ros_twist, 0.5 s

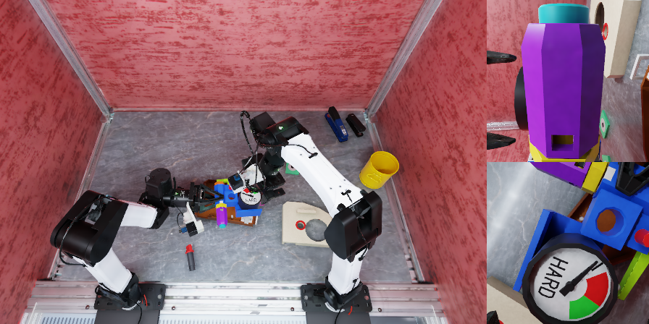R 272 -68 198, -15 32 -93, 87 49 3, 89. L 262 44 136, 0 -99 -11, -2 11 -99, 36. Camera -83 -38 924, 52 1 -85, 1 -100 -1

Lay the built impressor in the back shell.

right_twist: {linear: {x: -0.009, y: 0.012, z: -0.037}, angular: {x: 0.00, y: 0.02, z: -0.01}}
right_gripper: {position: 0.089}
left_twist: {linear: {x: 0.000, y: 0.000, z: 0.000}, angular: {x: 0.00, y: 0.00, z: 0.00}}
left_gripper: {position: 0.000}
